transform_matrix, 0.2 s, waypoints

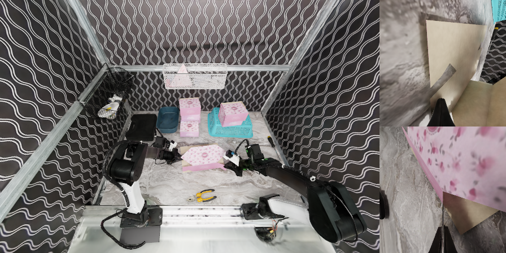R 222 -155 65, 23 71 -67, 90 -42 -13, 2. L 310 103 16, 7 -81 -58, 6 -58 81, 0. Camera -60 72 799, 63 -3 -78, -5 -100 0
right matrix: 0.376 0.897 0.234 0.222 0.569 -0.423 0.705 -0.155 0.731 -0.132 -0.669 0.065; gripper: 0.002
left matrix: 0.996 0.062 0.068 0.310 0.091 -0.577 -0.812 0.103 -0.011 0.815 -0.580 0.016; gripper: 0.000

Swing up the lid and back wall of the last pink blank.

right matrix: 0.287 0.899 0.331 0.220 0.563 -0.437 0.701 -0.157 0.775 -0.015 -0.632 0.063; gripper: 0.000
left matrix: 0.996 0.062 0.068 0.329 0.091 -0.578 -0.811 0.090 -0.011 0.814 -0.581 0.085
